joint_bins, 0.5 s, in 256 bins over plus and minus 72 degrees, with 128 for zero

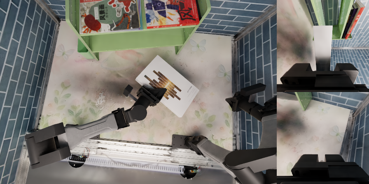R joints -48 89 57 -44 -37 -65, 248 -475 65, 58 25 -78, 38 -93 -2, 0. L joints -65 95 44 38 -33 -92, 248 -109 161, 83 -52 -20, 12 -19 98, 23. Camera 144 1 756, 15 1 -99, 9 -100 0

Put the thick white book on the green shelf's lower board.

128 128 128 128 128 128 0 133 114 119 126 89 125 0
